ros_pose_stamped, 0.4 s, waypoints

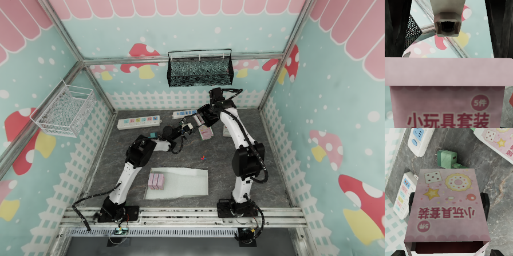R 430 -145 235, 41 45 -79, -61 -51 -60, 64. L 466 -122 181, 35 -86 36, -60 -50 -62, 65. Camera -152 -93 922, 60 0 -80, -3 -100 -2
right_pose: {position: {x: 0.4296, y: -0.1451, z: 0.2353}, orientation: {x: -0.864, y: 0.389, z: -0.100, w: 0.305}}
right_gripper: {position: 0.0636}
left_pose: {position: {x: 0.4658, y: -0.1224, z: 0.1812}, orientation: {x: 0.326, y: -0.462, z: 0.803, w: 0.189}}
left_gripper: {position: 0.0648}

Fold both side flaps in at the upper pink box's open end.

right_pose: {position: {x: 0.4294, y: -0.1448, z: 0.2378}, orientation: {x: -0.863, y: 0.389, z: -0.099, w: 0.306}}
right_gripper: {position: 0.0439}
left_pose: {position: {x: 0.4658, y: -0.1224, z: 0.1810}, orientation: {x: 0.326, y: -0.462, z: 0.803, w: 0.188}}
left_gripper: {position: 0.0607}
